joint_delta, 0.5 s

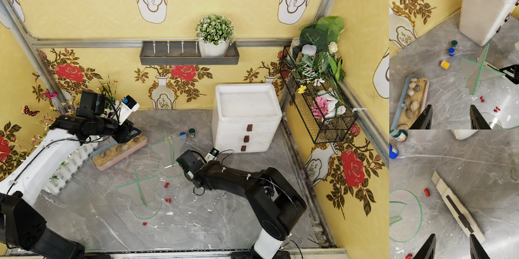R joints 42 96 55 -25 23 71, 316 -110 70, 54 -5 -84, -47 -84 -26, 42. L joints -16 90 86 -44 23 22, 393 131 272, 50 -54 -68, -73 -69 1, 44. Camera -138 -71 894, 64 -2 -76, -2 -100 1

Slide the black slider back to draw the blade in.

R423602642300335873531
